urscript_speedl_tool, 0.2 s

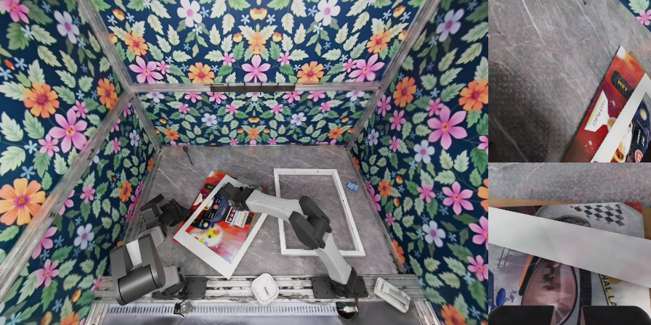R -29 881 443, 4 79 62, 95 17 -27, 0. L -287 877 396, 21 58 79, 80 -56 20, 45. Camera 903, -1 78 63, 100 1 0

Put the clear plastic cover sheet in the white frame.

speedl(in_tool([0.000, 0.000, 0.000, 0.00, 0.00, 0.00]), a=5) # right
rq_move(255) # right
speedl(in_tool([0.003, -0.003, 0.000, 0.00, 0.02, 0.01]), a=5) # left
rq_move(98) # left
